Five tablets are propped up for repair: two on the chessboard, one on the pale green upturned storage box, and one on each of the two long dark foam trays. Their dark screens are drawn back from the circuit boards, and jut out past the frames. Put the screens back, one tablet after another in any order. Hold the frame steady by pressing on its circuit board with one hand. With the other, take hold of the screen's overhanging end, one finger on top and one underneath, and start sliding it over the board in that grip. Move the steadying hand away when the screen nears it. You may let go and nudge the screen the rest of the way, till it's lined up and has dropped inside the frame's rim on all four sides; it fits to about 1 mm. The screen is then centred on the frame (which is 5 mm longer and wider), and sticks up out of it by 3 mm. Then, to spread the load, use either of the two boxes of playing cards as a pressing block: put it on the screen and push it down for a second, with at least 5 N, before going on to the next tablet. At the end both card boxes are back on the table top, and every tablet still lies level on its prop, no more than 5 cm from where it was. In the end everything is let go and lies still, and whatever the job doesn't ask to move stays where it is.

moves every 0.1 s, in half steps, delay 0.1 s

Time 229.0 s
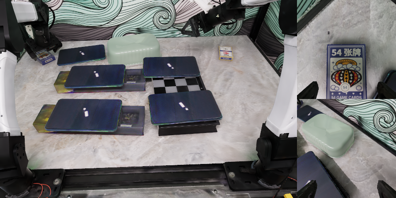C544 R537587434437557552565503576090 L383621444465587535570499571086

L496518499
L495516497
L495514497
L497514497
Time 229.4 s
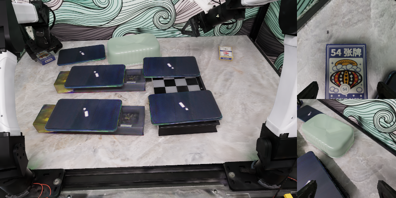C544 R537587434437557552565503576090 L383622444465587535570499571086

L497512497
L498508498
L498506498
hold
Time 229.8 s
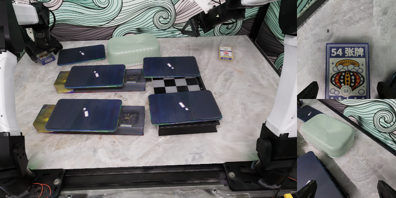C544 R537587434437557552565503576090 L382624443465587535570499571086

hold
hold
hold
L500500502500500500463
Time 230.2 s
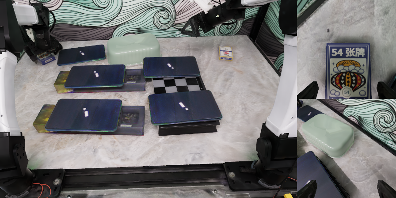C544 R537587434437557552565503576090 L382624443465587535570499571086

L502500502500500500463
L502500502500500500480
L500498502500500500490
L500498502500500500490
